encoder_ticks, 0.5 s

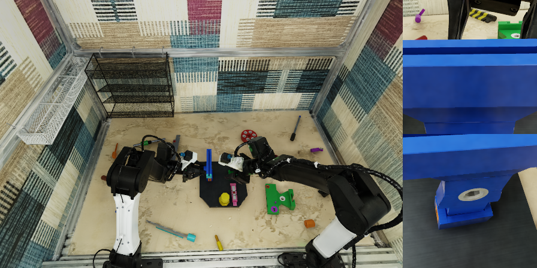R joints 29 93 52 -7 -26 -42, 324 -45 96, 31 67 -67, 95 -24 19, 53. L joints -14 123 53 40 79 33, 346 48 74, -7 -99 -11, -100 8 -4, 23. Camera -147 70 872, 65 -2 -76, -4 -100 -1
2382,3107,2635,1968,1750,1566,53,1888,3449,2653,2498,2942,2426,23

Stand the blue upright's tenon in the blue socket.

2382,3107,2635,1968,1750,1566,54,1884,3430,2656,2431,2910,2445,22
